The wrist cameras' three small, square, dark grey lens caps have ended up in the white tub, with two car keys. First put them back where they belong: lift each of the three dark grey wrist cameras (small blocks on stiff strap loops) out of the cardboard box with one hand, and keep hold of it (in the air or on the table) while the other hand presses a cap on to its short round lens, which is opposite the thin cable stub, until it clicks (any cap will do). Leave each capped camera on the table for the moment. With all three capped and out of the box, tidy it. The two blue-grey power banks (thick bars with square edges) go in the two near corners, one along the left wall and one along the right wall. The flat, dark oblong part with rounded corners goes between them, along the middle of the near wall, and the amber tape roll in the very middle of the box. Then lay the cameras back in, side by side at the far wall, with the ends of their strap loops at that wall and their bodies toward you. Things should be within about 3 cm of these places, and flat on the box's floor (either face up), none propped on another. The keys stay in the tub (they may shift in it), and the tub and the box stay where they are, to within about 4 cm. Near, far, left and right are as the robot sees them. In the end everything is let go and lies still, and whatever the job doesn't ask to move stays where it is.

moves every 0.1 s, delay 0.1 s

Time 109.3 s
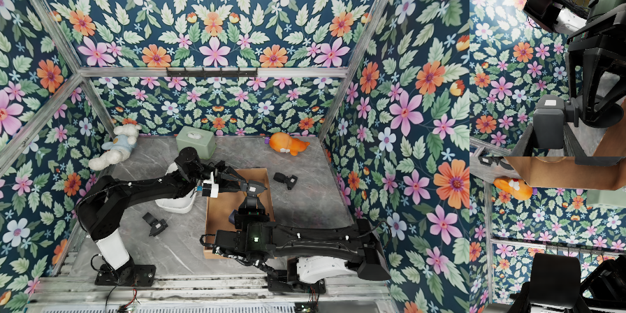C550 R515659337509524597401508507034 L508649344592495462485587453030

R454486493502491516490 L524527500490493509490
R454486493502491516490 L524527500490493509490
R462488495502493513490 L519521499492495507490
R470490496502494510490 L515515498494497505490
R477492497501496508490 L511511497496498504490
R482493498501497507490 L509508496497499503490
R485494499501497505490 L507506496497500502490
R489495499501498504490 L505504495498501502490
R491496499500498503490 L504503496499501501490
R493497499500499502490 L503501495
R496498500500499501490 L502500495500502500490
R498499500500500500490 L501498494501503500490
R500499500 L500497494502503499490
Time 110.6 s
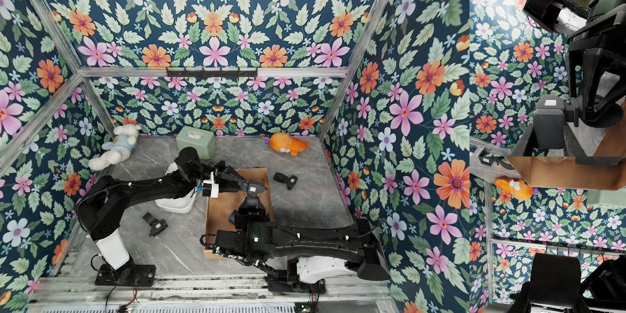C550 R515659337510524596401509508034 L508649344592495462485587453030

L500497494502503499490
L500497494502503499490
L500497494502503499490
L500497494502503499490
L500497494502503499490
L500497494502503499490
L500497494502503499490
L500497494502503499490
L500497494502503499490
L500497494502503499490
L500497494502503499490
L500497494502503499490
L500497494502503499490
R491498499500498502490 L505501493496509500490
R483497498501496505490 L511505493491516502490
R475495497501495507490 L515510492489514503490
R465494495501493509490 L517515491488509505490
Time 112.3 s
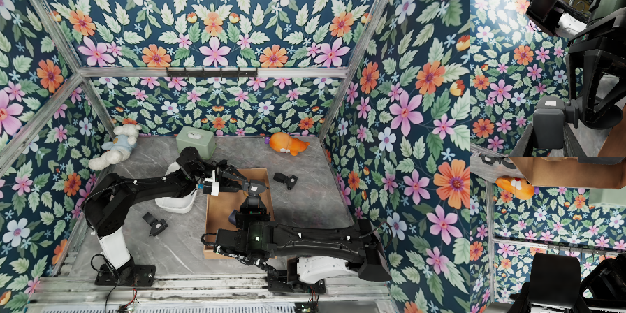C550 R516658338510524596401508509034 L509648344590493456483586452030

R457492494502491512490 L519522490486502508490
R450489492502490515490 L524526490485500510490
R451489492502490514490 L523527490486500510490
R452490492502490513490 L523527490487500510490
R452490492502490513490 L523527490488500509490
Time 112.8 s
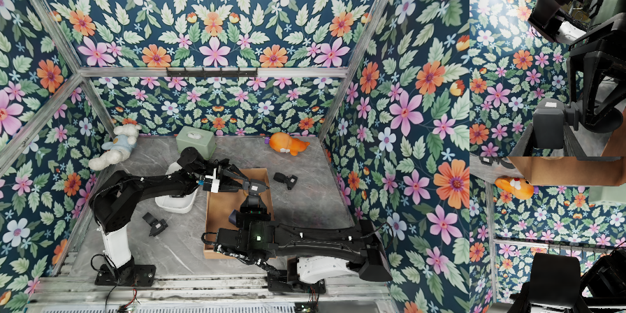C550 R516658338510524597401506509034 L510648344588491453482584450030

R452490492502490513490 L523527490488500509490
R460492494501491510490 L518522490490502507490
R468495495501493508490 L513517490493503506490
R475497496500494505490 L509514490495504504490
R480498496500495504490 L506512491497504504490
R484499497500496503490 L504510491498504503490
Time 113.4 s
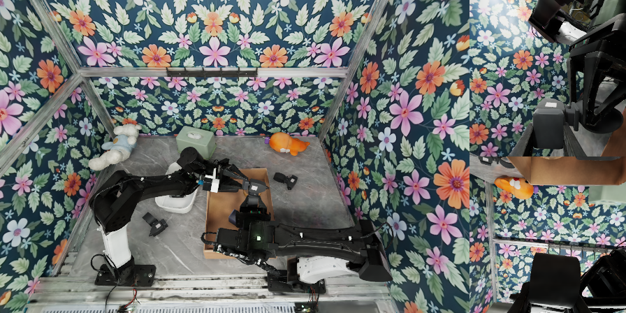C550 R516658338510524597401506509034 L509647344588491453482584449030

R487500497499497502490 L503508491499504502490
R490500497499497501490 L502507491500505502490
R492501497499497500490 L500506491501505502490
R495501498499498500490 L499505491502505501490
R497503498499498498490 L498504491503506501490
